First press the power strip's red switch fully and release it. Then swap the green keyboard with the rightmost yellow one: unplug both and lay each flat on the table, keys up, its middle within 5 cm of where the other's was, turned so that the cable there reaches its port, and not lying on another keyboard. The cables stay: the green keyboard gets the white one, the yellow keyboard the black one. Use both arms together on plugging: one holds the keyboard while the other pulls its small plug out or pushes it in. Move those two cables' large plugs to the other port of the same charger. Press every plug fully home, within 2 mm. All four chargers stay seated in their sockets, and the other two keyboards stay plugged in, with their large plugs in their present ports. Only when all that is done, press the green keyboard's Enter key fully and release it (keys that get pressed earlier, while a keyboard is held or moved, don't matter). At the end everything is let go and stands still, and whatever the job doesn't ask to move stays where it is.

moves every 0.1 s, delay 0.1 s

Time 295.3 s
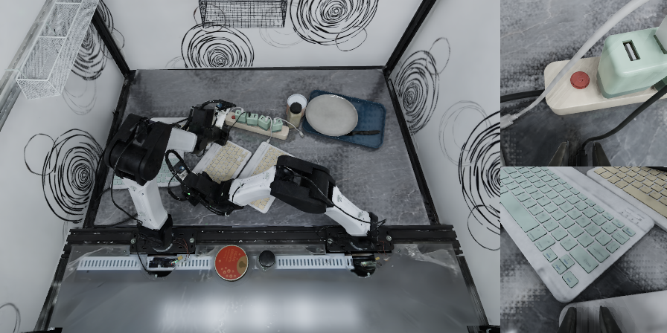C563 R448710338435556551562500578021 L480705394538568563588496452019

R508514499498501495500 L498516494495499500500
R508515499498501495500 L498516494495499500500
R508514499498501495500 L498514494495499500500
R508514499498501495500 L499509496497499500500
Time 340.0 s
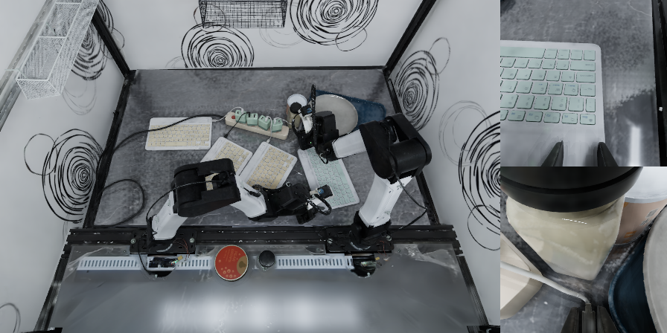C563 R552711389470566569592500540017 L562707319581555521525500403027

R498500501 L497507499
R499500502 L497507499
R499500501 L497507499
L497507499
R499498501 L497507499
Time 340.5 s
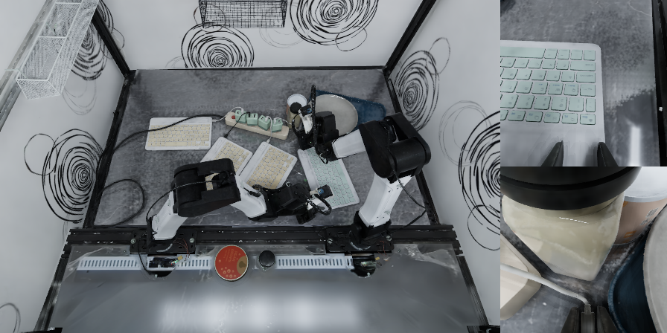C563 R552711389470566569592500540017 L562707319581555521525500403027

L496507499
L497507499
L497507499
L496507499
L497507499
L496507499
L497507499
L497507499
L497507499
R500499500500500500482 L497507499
R500499500500500500482 L497507499
R500499500500500500491 L497507499
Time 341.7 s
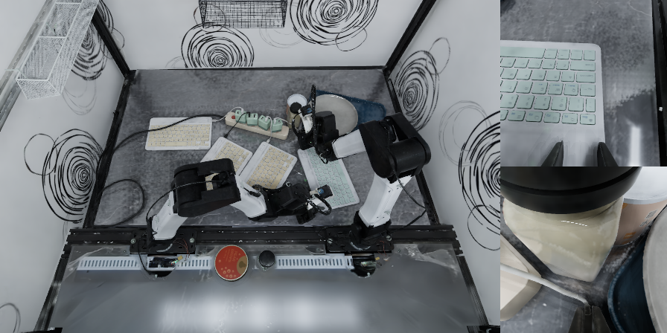C563 R552711389470565569592500540009 L562707319581555521525500403027

R500499500500500500491 L497507499
R500500500500500500491 L497507499
L497507499
L497507499
L497507499
L497507499
R499490498501501501491 L496507499
R498481495502503501491 L497507499
R501483490502508500491 L496507499
R503488484501513498491 L497507499
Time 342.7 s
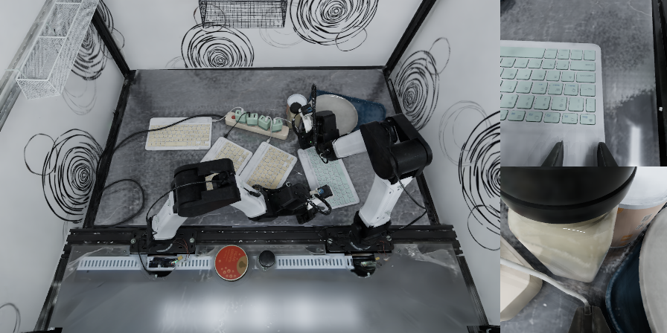C563 R552709389471564571592499539009 L562707319581555521525500403027

R500499478498513499491 L497507499
R499506476497513500491 L496507499
R499507477496512501491 L497507499
R499507478497511501491 L497507499
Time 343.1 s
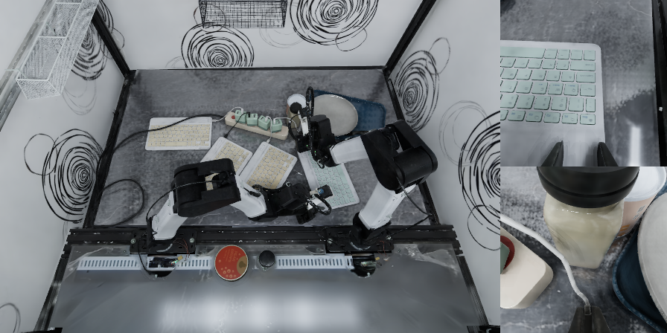C563 R551708384479565573595497530009 L562707319581555521525500403027

R498507482497508502491 L497507499
R498507483497506503491 L497507499
R500505489498505503491 L496507499
R502502492499504502491 L497507499
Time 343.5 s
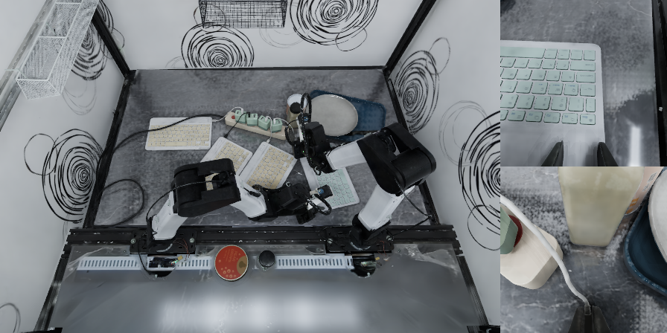C563 R549710379482567572597499525009 L562707319581555521525500403027

R502500495500503501491 L497507499
R502499496 L496507499
R501499497 L497507499
R501499497 L497507499
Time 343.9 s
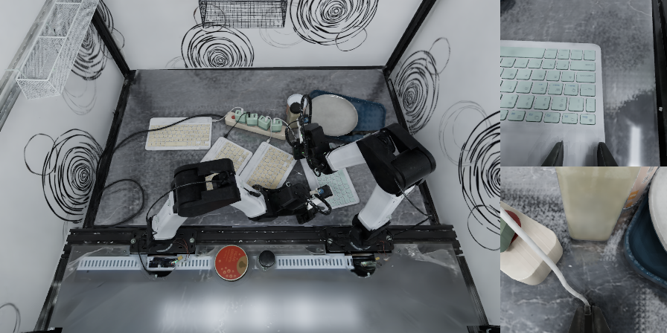C563 R549711378483567572597500523009 L562707319581555521525500403027

R501498497 L497507499
R501498498 L496507499
L497507499
L497507499
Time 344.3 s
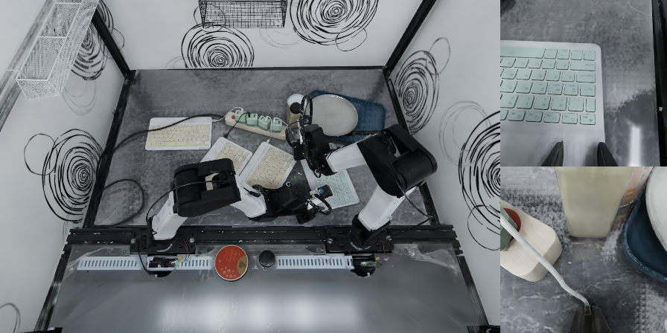C563 R549710377484567572597500522009 L562707319581555521525500403027

L497507499
L496507499
L497507499
R500502499 L490517498499500507500
R501504497499500499491 L484528497497500511500
R501505496 L475540495496499516500
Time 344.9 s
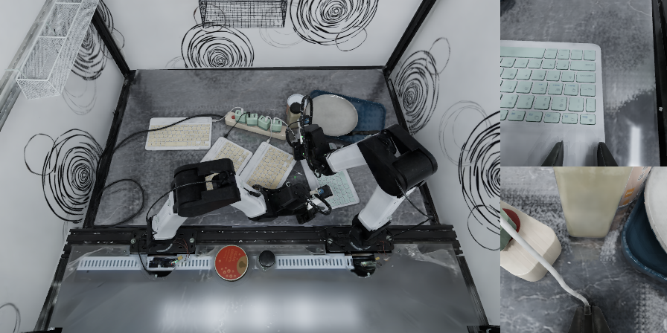C563 R549711377484567572598500522009 L562707319581555521525500403027

R502506496498500499491 L466552493495500521500
R501506495 L460560492494499525500
R500506494 L454567490493500528500
R502506494 L454567491493499528500
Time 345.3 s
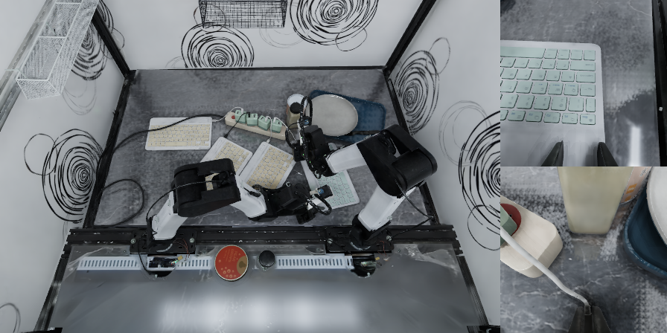C563 R549711376484567572597500522009 L562707319581555521525500403027

R504507494497500499491 L454566491494499528500
R506507494497500499491 L455565492494499527500
R508508494496500498491 L455565492494499527500
R506508493496500498491 L455564493494499527500
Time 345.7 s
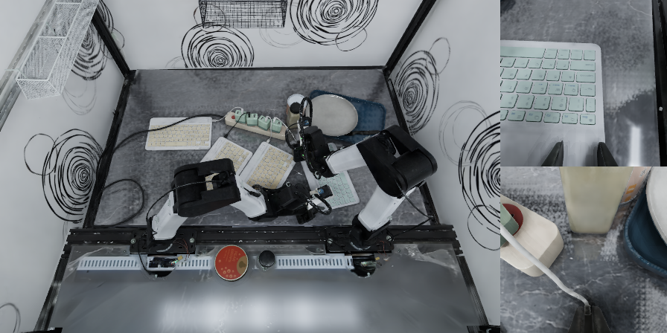C563 R549711376484567573598500522009 L562707319581555521525500403027

R503509492496499498491 L455564493494499527500
R501509491496499498491 L455564494494498527500
R500509491496499498491 L455564495494498527500
R503510490495499498491 L455564496495498527500
R505511489494499498491 L454564497495497527500
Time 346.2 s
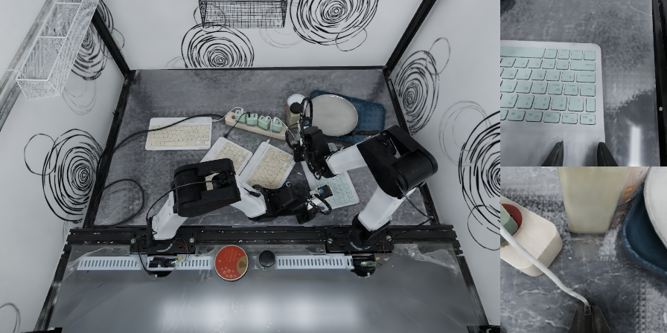C563 R549711376484567573598499522009 L562707319581555521525500403027

R506513488493499498491 L454564498495497527500
R508515486492499497491 L454564498495497527500
R507515486492499497491 L454564498495497527500
R505515486492499497491 L454564498495497527500
R503507493496499499491 L455564494494498527500
R500500500499499501491 L456564490493500527500
L469548493495500520500
L481531496497500513500
L488521498498500508500
L494511499499500504500
L493511499499500504500
R499501498 L493512499499500505500
L493512499499500505500
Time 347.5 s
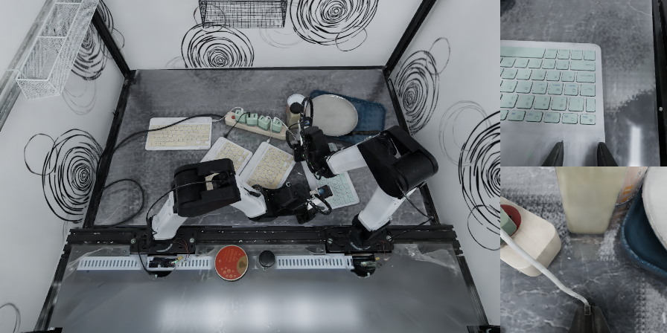C563 R549711376484566573598500521009 L562707319581555521525500403027

L493512499499500505500
L493512499499500505500
R501501499 L493512499499500505500
L493512499499500505500
L493512499499500505500
R501502499 L493512499498500505500
R500502499 L493512499498500505500
R500502499 L493512499499500505500
R500502499 L493512499499500505500
L493512500499499505500
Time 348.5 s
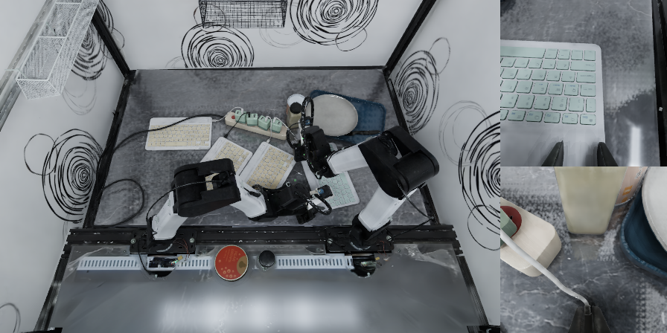C563 R550710376484567573598500522009 L562707319581555521525500403027

R502507495497500498491 L479533497497499513500
R504512490495500497491 L466553494495499522500
R507518485492499496491 L448572494494498530500
R509524479489499495491 L431590493493497539500
R510527476487499495491 L416602493492495546500
R511529473485499495491 L401613493491494552500
R510529472484499497491 L402608498492493551500
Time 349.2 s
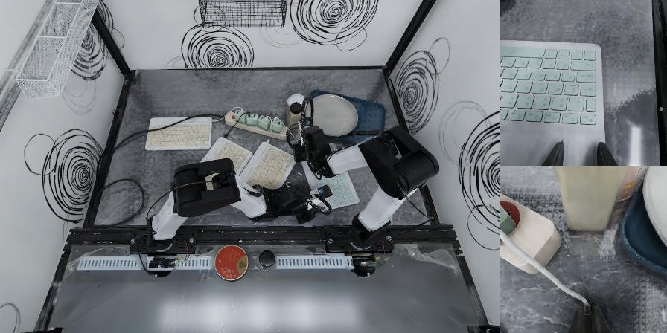C563 R550711376484568572598500522009 L562707319581555521525500403027

R511531470482499499491 L401606501493491551500
R511532468483499498491 L400606505494490551500
R511533466483499498491 L399605508495489552500
R513534465485499494491 L398605511496488552500
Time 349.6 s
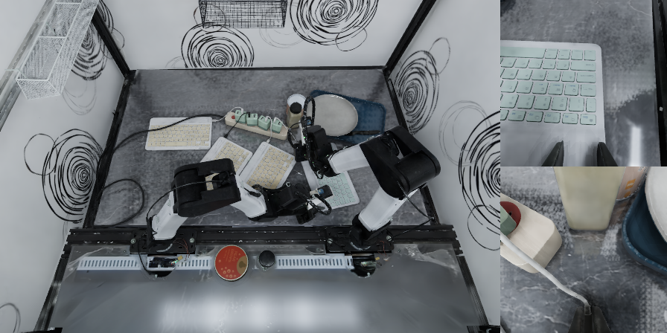C563 R550711376481568571597503523009 L562707319581555522525501403027

R514536463486499491491 L397605514496487552500
R516539461485498486491 L396605516497485552500
R518541458483498482491 L395604520498484552500
R519543456481498481491 L394604522498483552500
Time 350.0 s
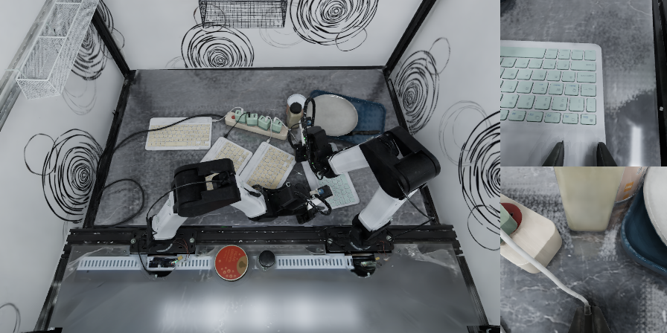C563 R550711375482567572597502523009 L562707319581555522525501403026

R522546452478498480491 L393604523498483552500
R523549448473497482491 L393604525499482553500
R524552444470497484491 L392604527499481553500
R523552443469497487491 L391603528500481553500
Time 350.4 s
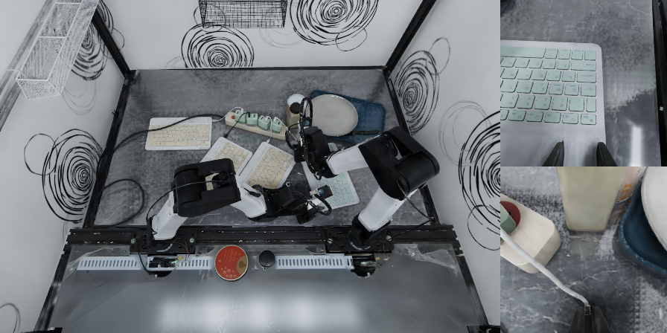C563 R550710375486568572598498521009 L562707319581555522525501403026

R523551442470497490491 L391603530500480553500
R522549444472497491491 L391603530500480553500
R522549444473497490491 L391603530500480553500
R516539458481498492491 L396604515496486552500
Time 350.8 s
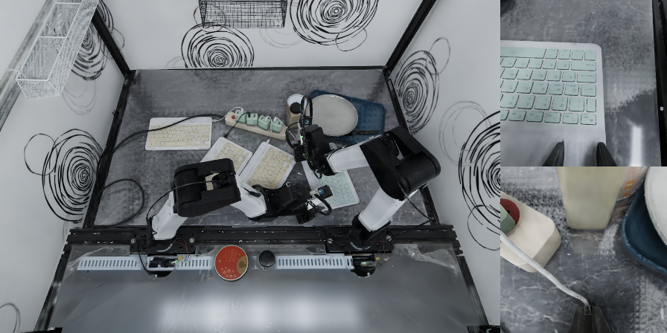C563 R550711375485569570597499522009 L562707319581555522525501403026

R511528472488499495491 L401606500493491551500
R505512487496500499491 L416596491491496545500
R499496503503501502491 L431587482489500539500
L454560488492500527500
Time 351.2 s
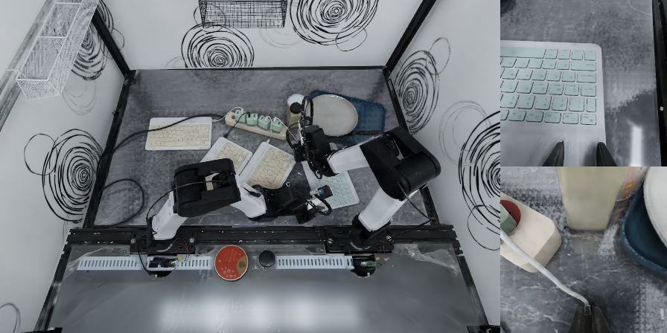C563 R550710375484568571597500522009 L562707319581555522525501403026

L477534495495499515500
L486521497497499509500
L495509500498499504500
L493511499498499504500
L493512499498499504500
L493512499498499505500
L493512499498500505500
L493512499498500505500
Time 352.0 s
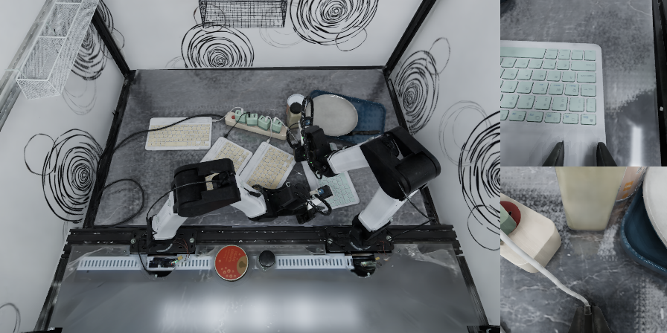C563 R550710375484568571598500522009 L562707319581555522525501403026

L493512499498500505500
L493512499498499505500
L493512499498499505500
L493512499498499505500
L493512499498499505500
L493512499498499505500
L493512499498500505500
L493512499498500505500
R502505495497500499491 L472541496496499517500
R504509490495500498491 L452569495494498529500
R507517482491499496491 L428589498494495540500
R510525474487499494491 L405609500493492550500
R513532467484498494491 L401609508495489551500
R515537461481498495491 L396608515496486553500
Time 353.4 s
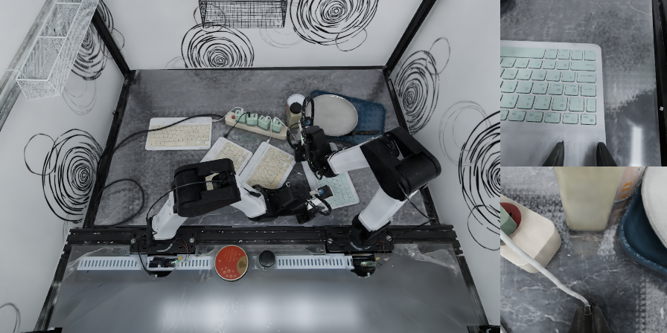C563 R550710375484568572598501521009 L562707319581555522525501403026

R518541456480497489491 L394605521498484553500
R521545451479497483491 L392604526499482553500
R522547447474497484491 L391603529500481553500
R523550443470497486491 L390603531500480553500
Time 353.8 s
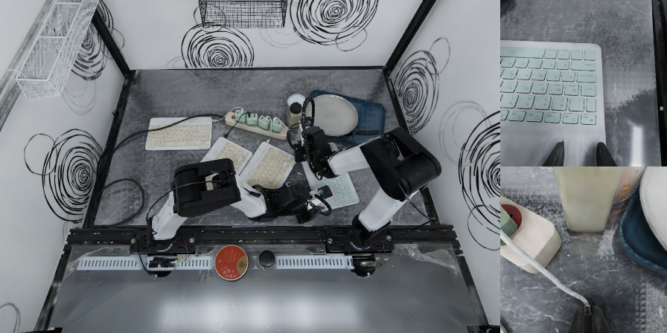C563 R550710375484567573598500521009 L562707319581555522525502403026

R523551443470497487491 L390603532500479553500
R523552442471496488491 L389603532501479553500
R523552442472496488491 L389603532501479553500
R523552442472496488491 L389603532501479553500
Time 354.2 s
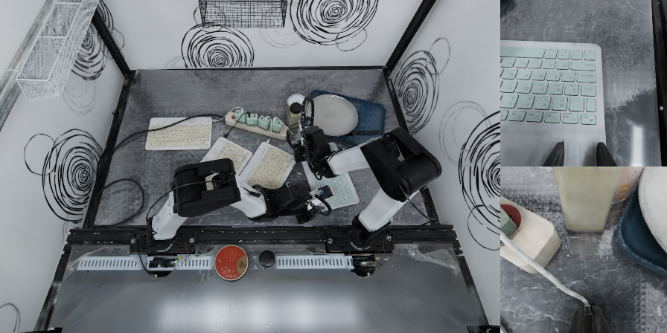C563 R550710375485567573598500520009 L562707319581555522525502403026

R517541456478497490491 L395604517497485552500
R512531470484497493491 L401606501493490551500
R505515486492498497491 L416597492491495545500
R499499502500499500491 L431587483490499539500
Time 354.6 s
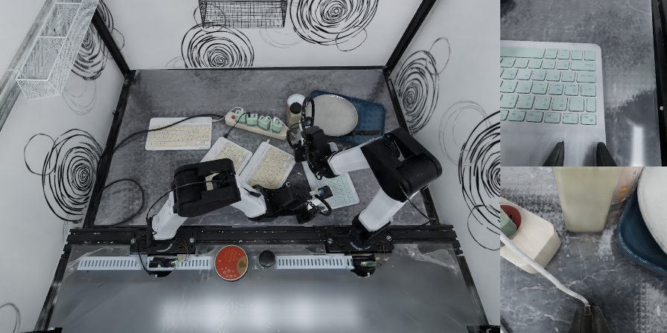C563 R550709375485567573598500520009 L562707319581555522525502403026

L454560490493499527500
R501503498 L477534496496499515500
R501503498 L486521498497499509500
R501503498 L495509500498499504500
R501503498 L493511500498499504500
R501503498 L493512500498499505500
R501503498 L493512500498499505500
R500503498 L493512500498499505500
R500503498 L493512500498499505500
R501503498 L493512500498499505500
R500503498 L493512500498499505500
R501502499 L493512500498499505500
R501502499 L493512500498499505500
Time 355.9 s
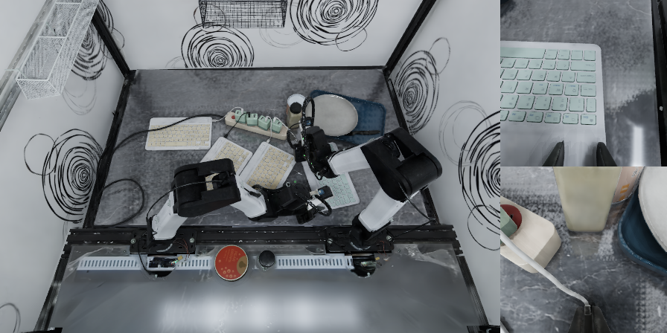C563 R550710375484567573598501521009 L562706319581554522525502403026

R501502499 L493512500498499505500
R501502499 L492513500498499505500
R501501499 L493513500498499505500
L493512500498499505500
L493512500498499505500
L492512500498499505500
L492512501498499505500
L493512501498499505500
R501500500500500500514 L493512501498499505500
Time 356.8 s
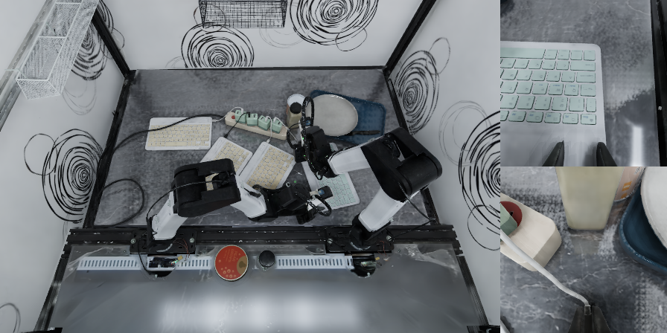C563 R550710375484568572598500522009 L562706319581554521524502403026

L493512501498499505500
R500500500500500500507 L493512501498499505500
R499498502 L493512500499499505500
R499498502 L493512501499499505500
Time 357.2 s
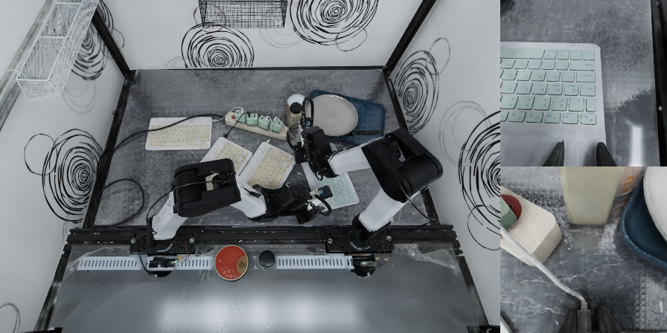C563 R550710374484569570597500522019 L562707319581555521525501403026

R500498503 L493512501499499505500
R500496504500501500500 L493512501499499505500
R499493505 L493512501499499505500
R499491507498501499500 L493512500499499505500
R499488508498501499500 L493512500499499505500
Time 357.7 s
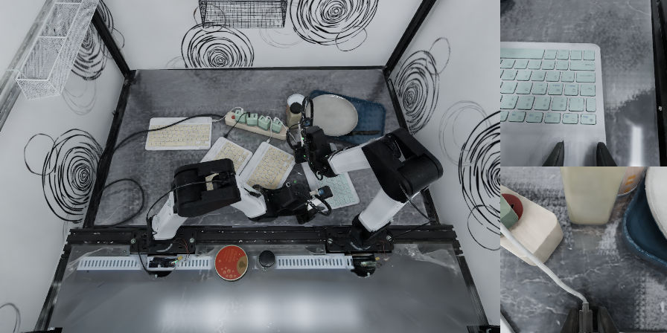C563 R550710374484570570597500523018 L562707319581555521525501403026

R497489510500501500500 L493512501499499505500
R495490511503501502500 L493512501499499505500
R496495509504501502500 L493512501499499505500
R498499508503501501500 L493512500499499505500
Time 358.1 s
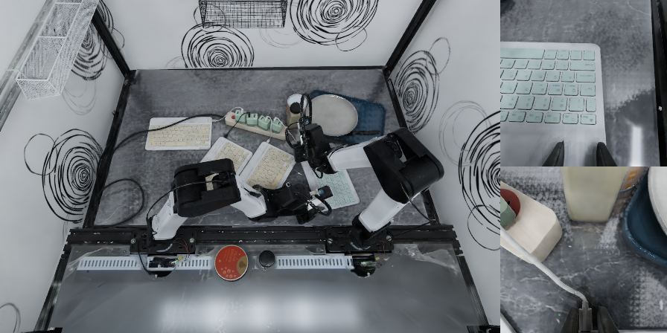C563 R550710374485573567597499523018 L562707319581555521525501403026

R498499508503501501500 L493512500499499505500
R498499508503501501500 L493512501499499505500
R498499507503501501500 L493512501499499505500
R499498507 L493512501499499505500
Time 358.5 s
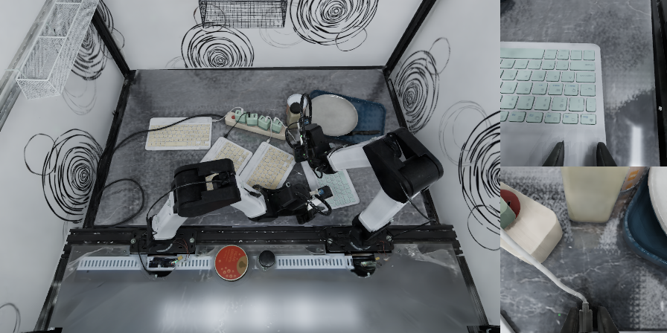C563 R550711374485573567597499523018 L562707319581555521525501403026

R499498507 L493512501499499505500
R499498507 L493512500499499505500
R499498505 L493512500499499505500
R500497504 L493512501499499505500
